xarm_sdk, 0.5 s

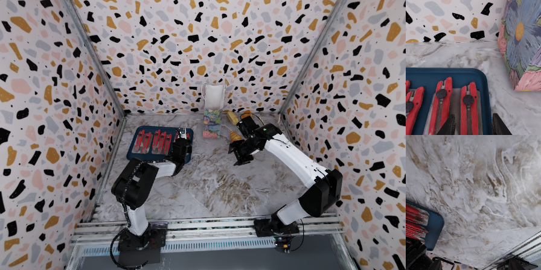R 275 -124 192, 12 35 -93, -94 -26 -22, 60. L 461 104 118, 93 -15 -35, -15 -99 3, 35. Camera -113 73 882, 61 -8 -79, -9 -100 3
right.set_servo_cartesian([274.6, -124.3, 192.2, -166.8, 17.5, -70.6])
right.set_gripper_position(516)
left.set_servo_cartesian([460.6, 104.1, 118.5, 175.3, -69.7, -3.9])
left.set_gripper_position(305)

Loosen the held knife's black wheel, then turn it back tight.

right.set_gripper_position(519)
left.set_servo_cartesian([384.2, 108.6, 117.3, 180.2, -64.5, -8.0])
left.set_gripper_position(291)
